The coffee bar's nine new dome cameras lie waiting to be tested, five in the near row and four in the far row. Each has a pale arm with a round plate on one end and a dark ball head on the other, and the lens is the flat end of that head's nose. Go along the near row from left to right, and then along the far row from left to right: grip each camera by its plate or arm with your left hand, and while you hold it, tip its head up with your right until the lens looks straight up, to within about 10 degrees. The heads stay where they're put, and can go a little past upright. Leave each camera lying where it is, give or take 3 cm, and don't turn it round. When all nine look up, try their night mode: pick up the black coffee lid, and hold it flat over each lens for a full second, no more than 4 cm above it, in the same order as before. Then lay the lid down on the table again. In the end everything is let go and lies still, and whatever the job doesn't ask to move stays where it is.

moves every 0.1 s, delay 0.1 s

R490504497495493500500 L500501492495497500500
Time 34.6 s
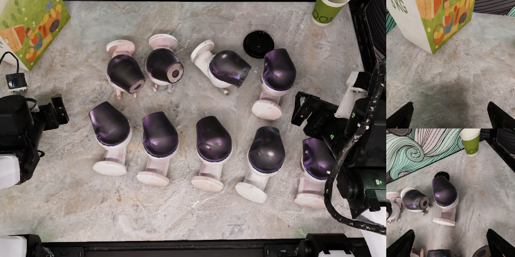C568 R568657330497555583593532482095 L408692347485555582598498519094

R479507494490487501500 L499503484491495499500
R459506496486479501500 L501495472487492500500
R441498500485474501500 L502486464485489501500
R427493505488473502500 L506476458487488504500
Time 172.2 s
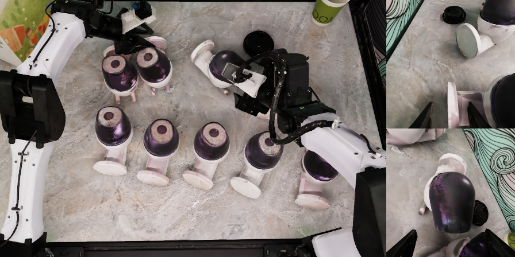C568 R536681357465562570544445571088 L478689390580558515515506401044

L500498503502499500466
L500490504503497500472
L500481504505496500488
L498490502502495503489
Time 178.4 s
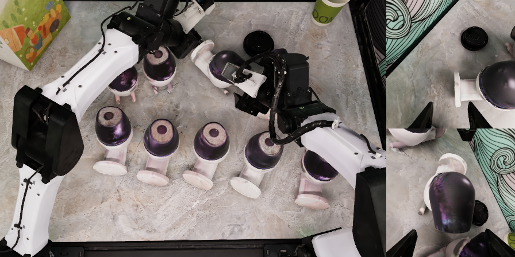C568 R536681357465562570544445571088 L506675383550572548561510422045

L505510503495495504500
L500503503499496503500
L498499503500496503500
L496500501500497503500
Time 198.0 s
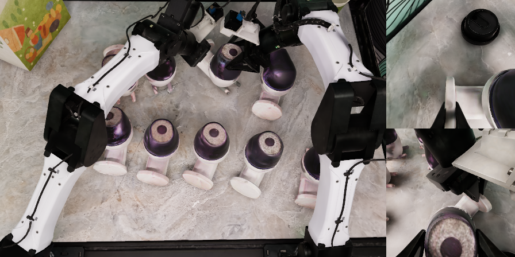C568 R525677369430571506510501599065 L512690386547576545564506423012

R496502503500500494490 L497500500
R496502504 L495500500
R496502504 L495501500
R495502504 L495501501
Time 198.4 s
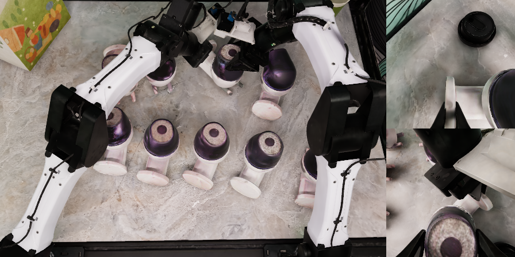C568 R526677369437578506511500599065 L513690386548576545564505423012

R495502504 L495501500
R496502504 L495501501
R497502503 L496501500
R497502503 L496501500
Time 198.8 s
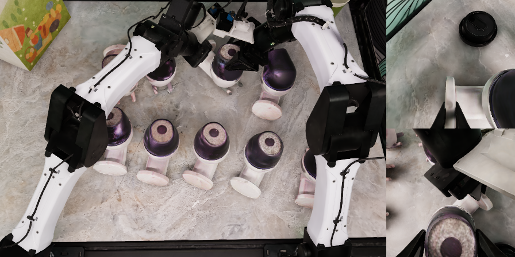C568 R525677369438578506510500599065 L513690386547576545564505423012

R497502503 L497500499
R497502503 L497500499
R497502502 L497501499
R498501502 L498501499
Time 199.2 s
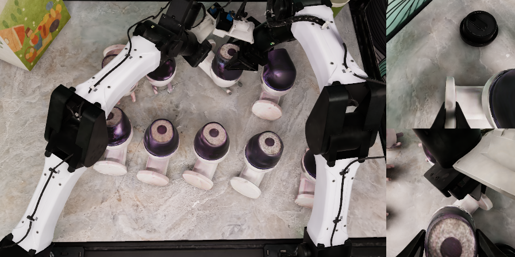C568 R525677369437578506510500599065 L512690386547576545564506424012

R498501502 L498501499
R498501502 L498501499
R498501502
R498501502
R498501501
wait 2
L501500498
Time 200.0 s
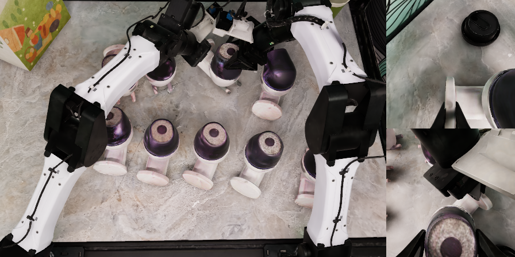C568 R525677370437577506511500599065 L512690387546576546565506424012

L501500498
L501500498
R501496498501500500531 L500500499
R501490497502500500531
R503494495499500499521
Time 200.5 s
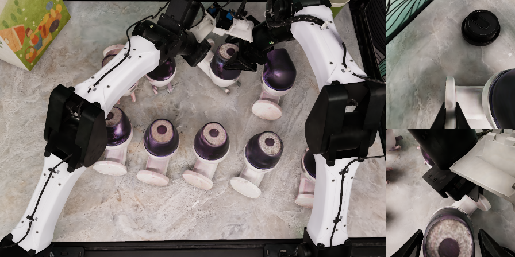C568 R524676372435575509510497599093 L512690387546576546564507424012

R507500488495500497500
R513494485493500496500
R518488484493501495500
R524472486496504495500 L500500499500500500539
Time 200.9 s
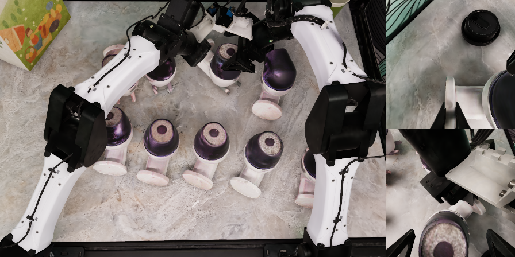C568 R523674372434574509510497599094 L512690387546576546564507424012

R530463487497508494500 L500500499500500500539
R539463489498515494500 L501486500501500498528
R500500500500500500500 L500500500500500500500
R500500500500500500500 L500500500
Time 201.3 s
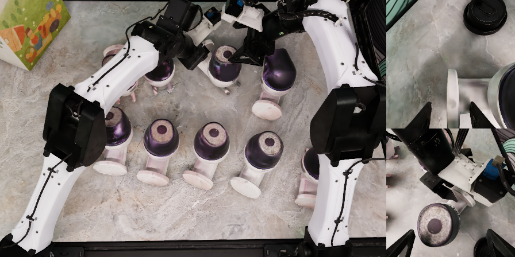C568 R528667373434573515517496598094 L509693385542579543564508423049

R497511498498498499500
R503509493495500497500 L503499501
R507506492496500496500 L503498502
R507506491495500496500 L503498502
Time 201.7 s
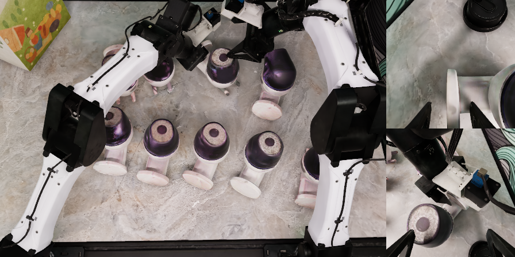C568 R526667375431571516516493598094 L508693385542580543563509423050

R508506491495501496500 L503498502
R507507485496501495500 L506495502501499497500
R507507479497502495500 L508492502501499496500
R506506472499503495500 L511489502502499495500
R505495471504505495500 L513486503502499494500
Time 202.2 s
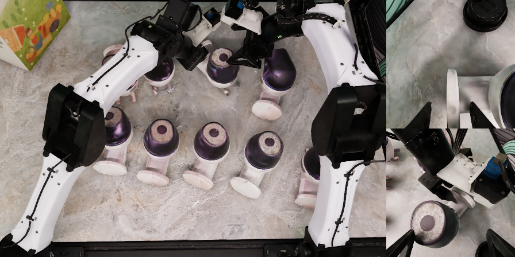C568 R527673370432572512516499599094 L508693385542580543563508423050

R501489478510506495500 L514484503503500493500
R497491485512506494500 L515483503503500493500
R495501496511506495500 L515483504503500493500
R496509503508505495500 L514483504504500493500
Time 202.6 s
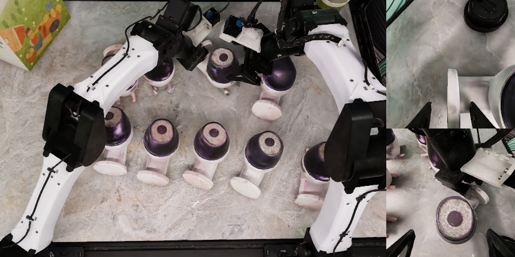C568 R526672363433572518519493598094 L508693385542580543564508424050

R499510506505505495500 L513483505504500494500
R500507505504504496500 L513483505504500494500
R500506504503503496500 L513482505504501494500
R500509501501503496500 L513483505504501494500
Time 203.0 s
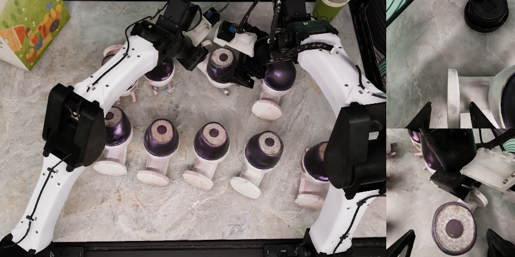C568 R523675365434572523521488597094 L508693385541580543564507424050

R500510500500502496500 L513483505504501494500
R502511499499502496500 L512484505504501494500
R502513498498502496500 L511486504504501495500
R502516498498503496500 L509490503503501496500
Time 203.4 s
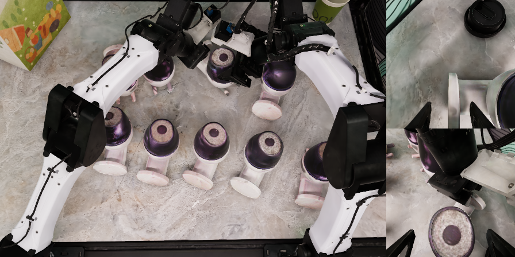C568 R522675366434571525521486597094 L509691386543579544565507424050

R502517497497502496500 L505493502502501497500
R502516497497502496500 L502495502
R503513497497502495500 L500497501
R504512497497502495500
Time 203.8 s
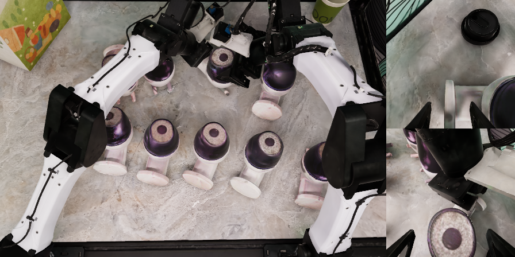C568 R521676366434571525522486597094 L512689386546576545564506424050

R504512497497502496500
R504511497497502496500 L498500500
R504510496497502496500
R503508496498501497500
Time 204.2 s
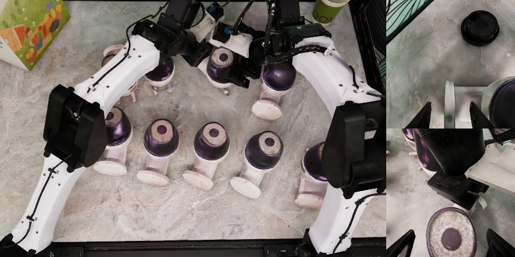C568 R522677366436572526522485596094 L512689386546576545564506424050

R502506496
R501503497
hold
hold
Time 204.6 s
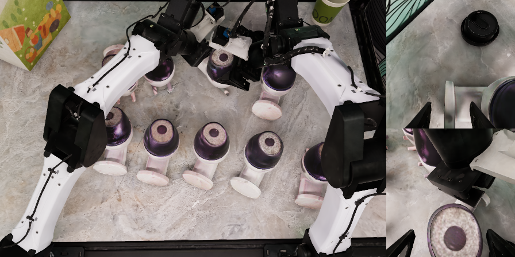C568 R522679365438574525523486596094 L512689386546576545564506424050

hold
R497496502501500502500
R494493505503499504500
R494492506504499504493
R494492506504499504493
R494493505503499503500 L500498500500500501460
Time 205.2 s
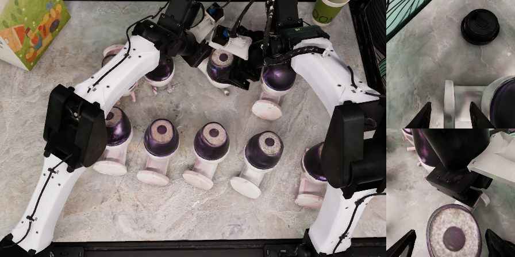C568 R522679366437574526523486596089 L512690386546576545564506424050

R495494503502499503500 L500498500500500501460
R495495503502499503461 L499498500500500500469
R496494503502499503461 L499498500500500500488
R495494503502499503481 L500498500500500500489
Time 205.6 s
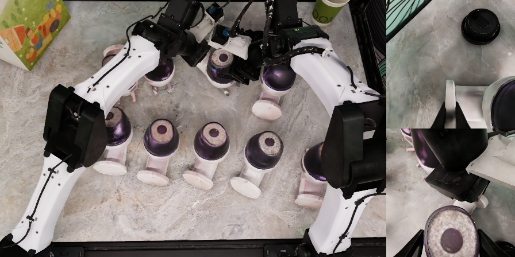C568 R522679366437573526523485596068 L511690386546576545564506424012

R495494503502499504482 L500498500500500500489
R496492504503498506482
R497490504503498508482
R498492503503498508490
R498494502503498507490
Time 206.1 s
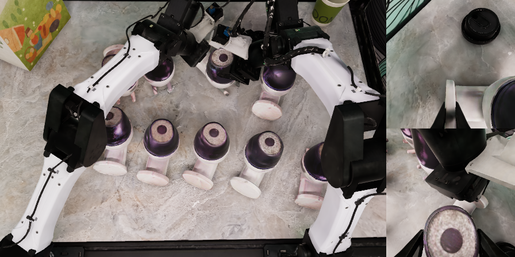C568 R522679366435572526524486596067 L511690386546577545565506424012

R498494502503499505490 L501498501500500500537
R498495502502499504490 L501498501500500500537
R499495503502499502490 L501499501501500499526
R500495503 L500505500
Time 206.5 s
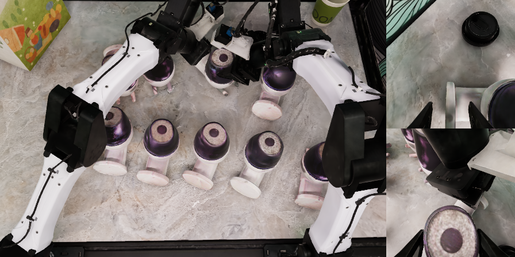C568 R522678366433569526524487596067 L511688387546576546565507424047

R499495502 L500508499
R499495502 L500505499
R501493502501499504490 L501502500
R502491503499499505490
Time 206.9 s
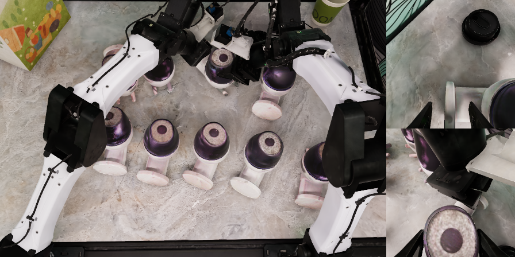C568 R521678366432569526523487596067 L511689386545577545565507424047

R504492504498499507490 L501498500
R506491505497499507490 L501498500
R507492506496500507490
R506492506497500506490 L500496500
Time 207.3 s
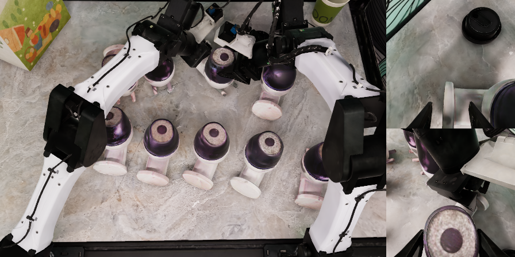C568 R522678367427565522523493597067 L511690386546577545565507424047

R505494505498500504490 L500496500
R504495505 L500496500
R503495505 L500497500
R502495504 L500497500
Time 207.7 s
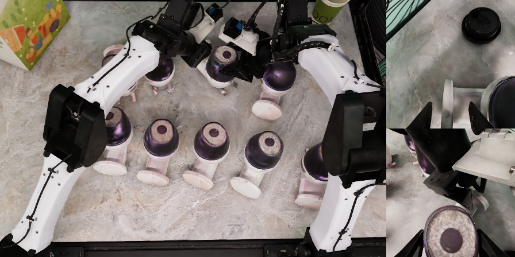C568 R523678368425563521524496597067 L511690386546577545565506424047

R502495503 L500497500
R502495502 L500497500
R502495502 L500497500
R502495502 L500498500
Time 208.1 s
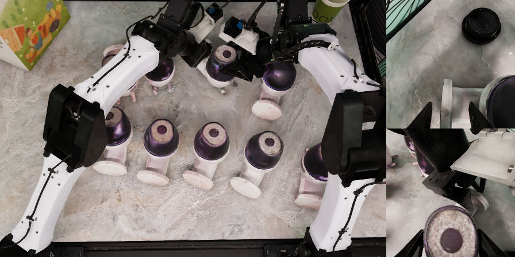C568 R523678368425563520524497597067 L511690386546576545565506424047

R502495502
R502496502
R501497501
R501498501
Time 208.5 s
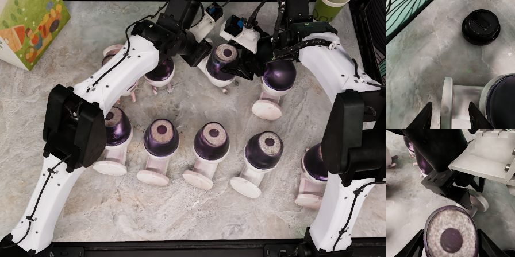C568 R523677369425563521524497597067 L511689386546576546565507424047

hold
hold
hold
hold
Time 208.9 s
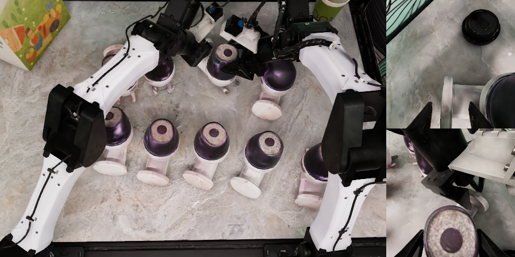C568 R524677369425563521524496597067 L511689386546576546565507424047

hold
R500499500502500501490
R501499500504500502490
R501500499503500502528 L500485500502500499500
R501501497501500502528 L501469501504500498500
R499500495500500501520 L500459501506500497500
R500503491 L501454501507500496500
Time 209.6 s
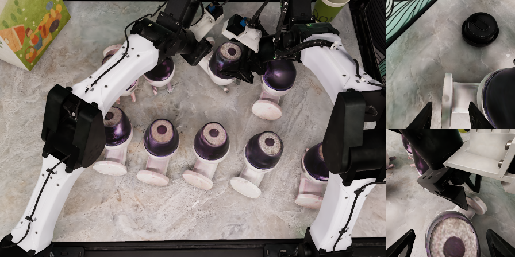C568 R524677370423560523524493597093 L511685386547575547565507424047

R503495488 L500450500507500495500
R505486485498500499500 L500452499506499495500
R509476484 L496456495501497493500
R513471483497501498500 L492458491496494490500
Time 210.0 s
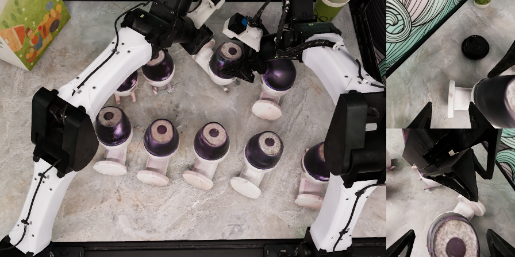C568 R524674369423559523523492597093 L511672386550569552565509425047

R519469485497506496500 L495452480490491487500
R524469485496510494500 L500447470486489484500
R533476482493517492500 L508452462484487484509
R541483482490523490500 L515457458485485485509
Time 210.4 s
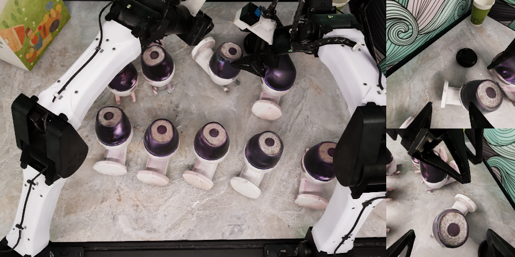C568 R530663367424559528527490596093 L510656381554566552572495431049

R549493484486528490500 L531469452486486485515
R553503486481530491500 L540481451487486486511
R554522492474532492500 L543505455486486488515
R553536496469533493500 L543521462486486490510
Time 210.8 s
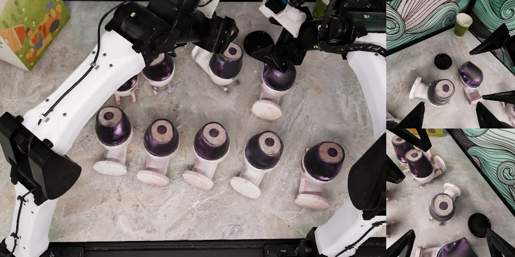C568 R543654366436565541548492587093 L521643364560563549576475440068

R546540499466533493495 L541545471485486493514
R540546500464534493495 L540559476486485495510
R528551495460532493495 L534564482487486497513
R520552490457531493500 L531567486488486498508
